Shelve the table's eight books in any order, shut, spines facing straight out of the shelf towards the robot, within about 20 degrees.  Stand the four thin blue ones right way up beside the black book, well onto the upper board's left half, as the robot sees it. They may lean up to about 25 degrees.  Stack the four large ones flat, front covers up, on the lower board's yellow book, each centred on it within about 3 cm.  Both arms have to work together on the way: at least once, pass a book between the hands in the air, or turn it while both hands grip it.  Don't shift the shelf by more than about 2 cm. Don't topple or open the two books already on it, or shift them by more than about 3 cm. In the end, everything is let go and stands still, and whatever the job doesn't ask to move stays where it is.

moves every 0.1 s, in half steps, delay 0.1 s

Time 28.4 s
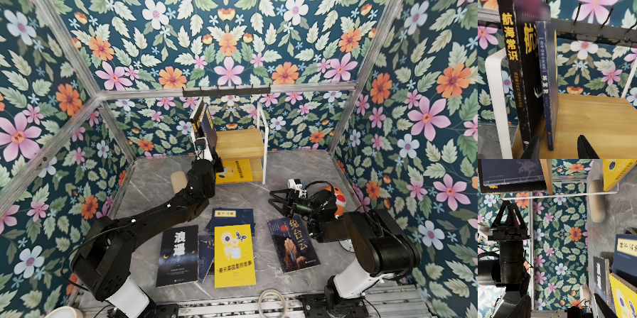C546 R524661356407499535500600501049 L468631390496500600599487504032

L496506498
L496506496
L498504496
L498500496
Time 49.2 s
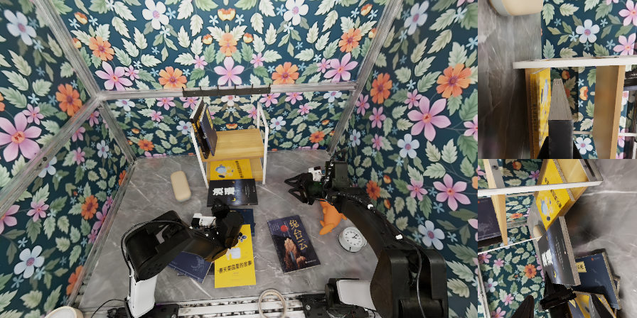C546 R541658366430550551541587471044 L471681365468512594499401512011

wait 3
L501504528498506502490
L501506559496508504490
L502506585498508502490
L499500599500506498490
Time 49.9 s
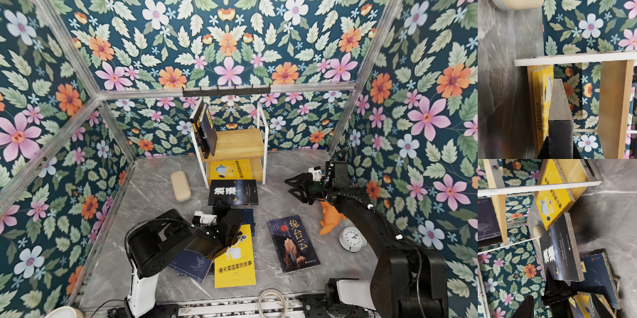C546 R541658366430550551541587471044 L472683369470513595502401515011

L502494569502506496490
L506496567502508498490
L504498573502506498490
L506498571502506498490
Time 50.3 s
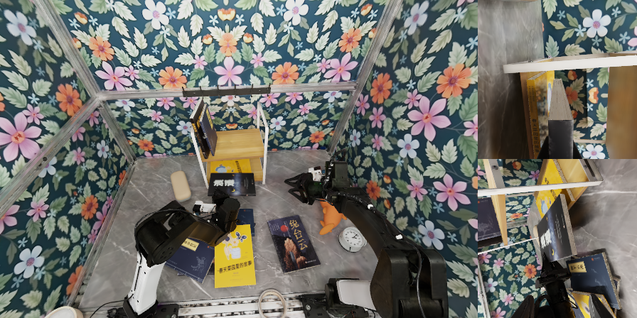C546 R541658366430550551541587471044 L471684381471514595503401516011

L497502576
L493504580498504500490
L498506570
L496504570498504500490
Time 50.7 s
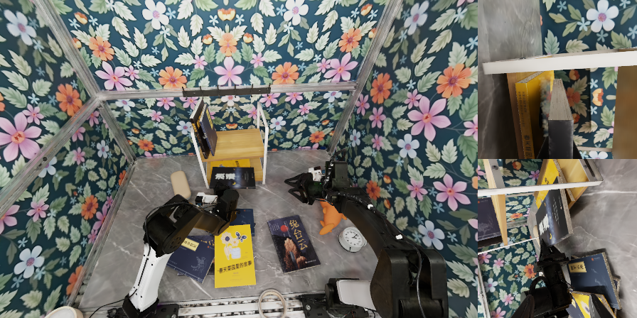C546 R541658366430550551541587471044 L471686393471515595503401516011

L494504570500502500490
L496504568
L493504562
L493506543502502498490
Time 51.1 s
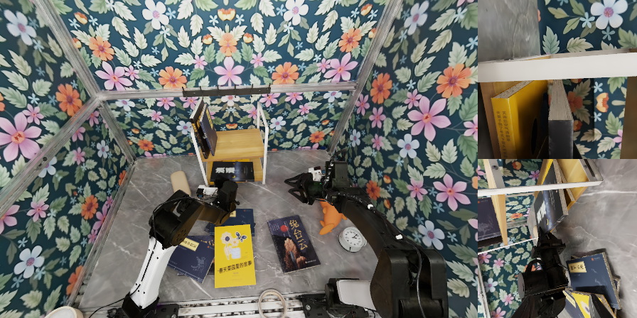C546 R541658366430550551541587471044 L470688404471515595502401516011

L494508534
L495510528502502498490
L493512527
L492520519498500500490
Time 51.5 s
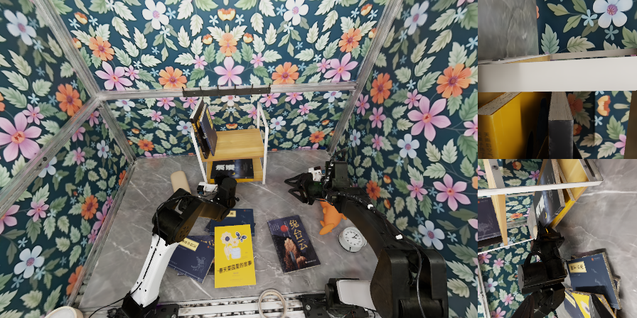C546 R541658366430550551541587471044 L470689408471514595501401515011

L491528511492500501490
L488532501480500496514
L487534492471500493500
L483536488461498492513
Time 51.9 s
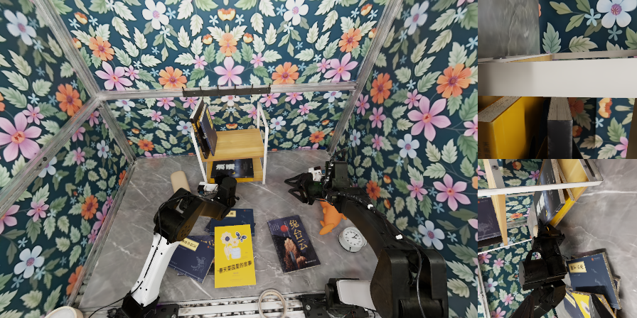C546 R541658366430550551541587471044 L470690410471515595498401515018

L482538482453500493500
L484538478452504497506
L485536476452510499506
L485538472454512501509
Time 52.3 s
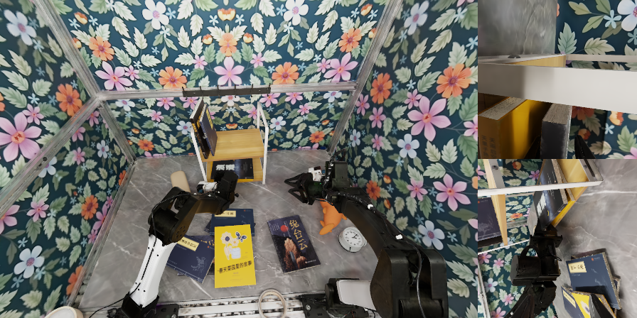C546 R541658366430550551541587471044 L470691410473528592492404527028

L487544470451514503506
L495526469460516501500
L506510468466516498500
L499522441468512502500
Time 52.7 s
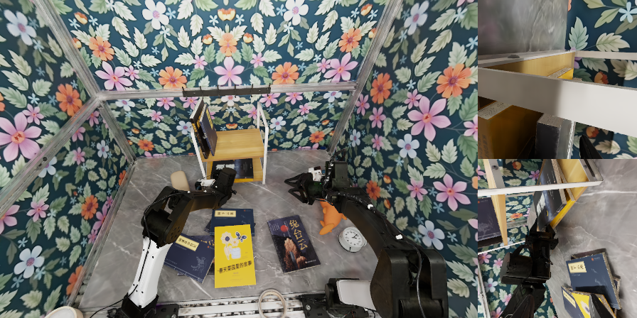C546 R541658366430550551541587471044 L470690409479539589491408538035

L491534418471508507500
L480544407473504511500
L483530397481502512500
L484518394488500515500
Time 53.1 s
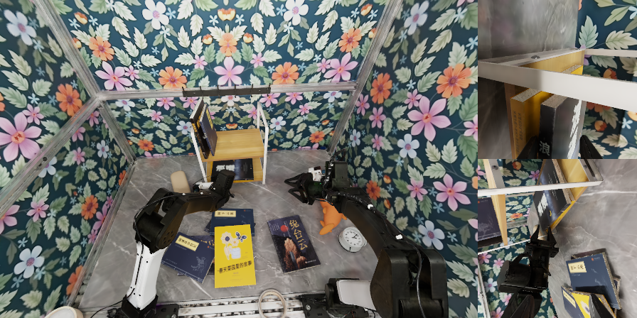C546 R541658366430550551541587471044 L469691402482545587492411545035

L481510399492500515500
L487462434507496505500
L492420467519492496500
L494400481525490489500
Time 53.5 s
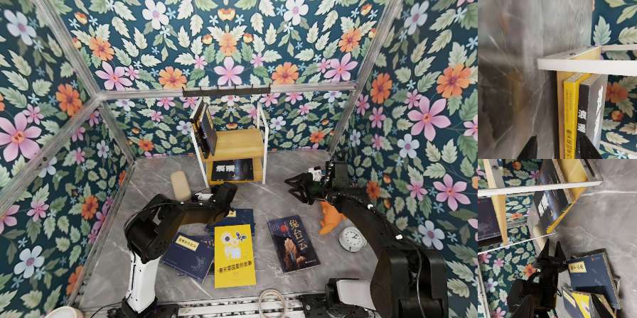C546 R541658366430550551541587471044 L470692388482547586498412548035

L496400479525490489500
L490436479517492494500
L486470482506494499500
L480496484
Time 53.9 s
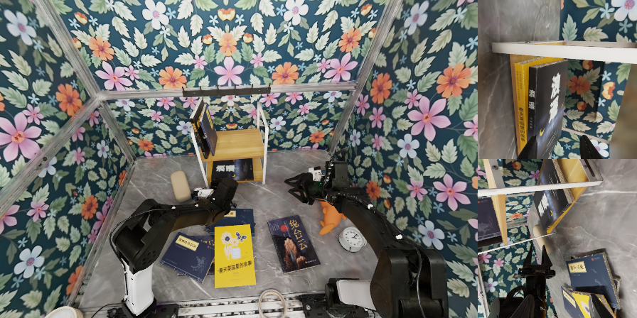C546 R541658366430550551541587471044 L472678388483537591491407536035

L479504486498494504500
L479504486498496504500
L481502486
L485500488
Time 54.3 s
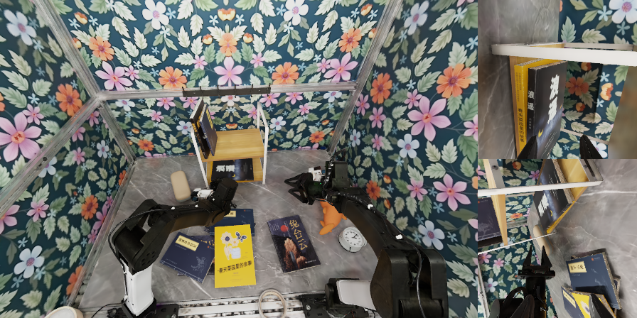C546 R541658366430550551541587471044 L472679387482537591491407536035

L491494495
L492496497
L494502497
L496508498
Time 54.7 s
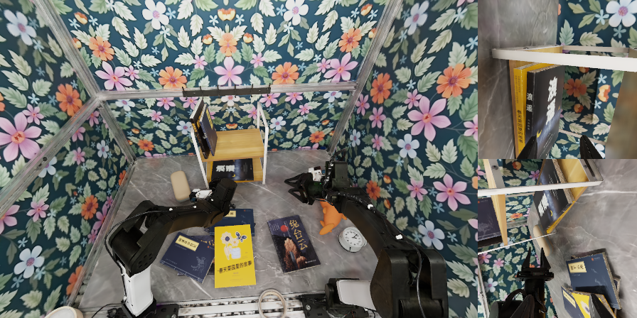C546 R541658366430550551541587471044 L471677386482536591491407535035

L498508498
L500506498
L500504498
hold
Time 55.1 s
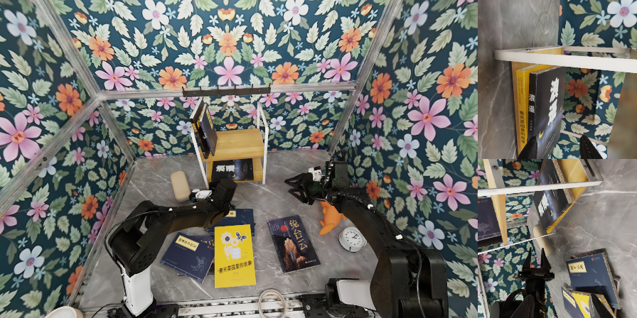C546 R541658366430550551541587471044 L470678386481537591492407536035

hold
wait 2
R488514479500492500500 L502500496497506508500
R475530457502486500500 L505498493496512514500
R465542440502480500500 L507496489494516521500
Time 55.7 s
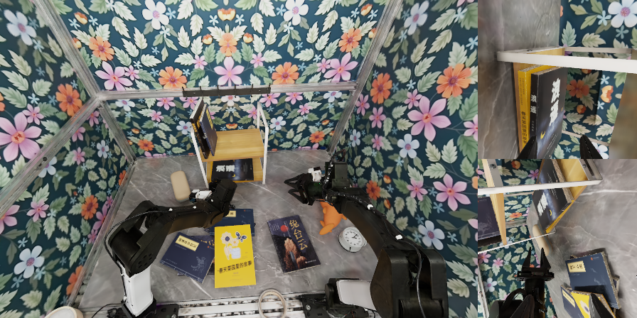C546 R540659365430551550542586471044 L470678385481537591493407536035

R459538435506476503500 L509492489493522525500
R461528439510474503500 L512496487491524529500
R463528439511474505500 L512504481488528531500
R463528439511474505500 L512508481486528533500
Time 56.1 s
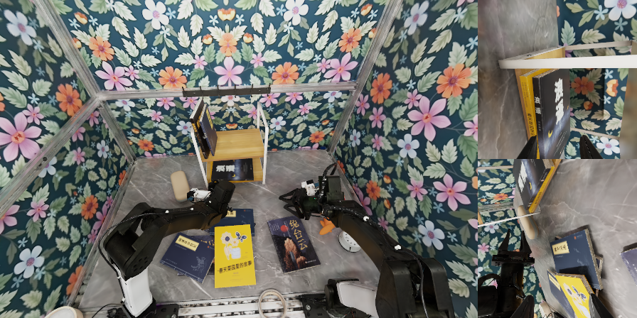C546 R535669353426553541545585472044 L469678383483538591506408539035

R463530439511476505500 L514510479486528533500
R463528439511476505500 L516506480488530533500
R464526442511476507500 L518506480488530533500
R464528444511476507500 L518506480488530533496
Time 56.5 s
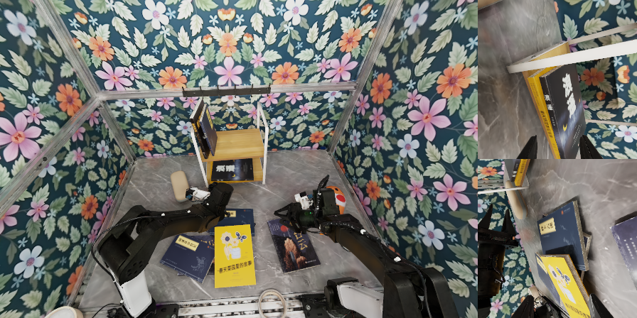C546 R530677342422553532548585478044 L469679380486541590523413543035

R462530441511476507500 L518506480488530533500
R462528443511476507500 L516506480488530531500
R464530446509480507500 L517508478488530531500
R465534452507482505500 L517508478490532533500
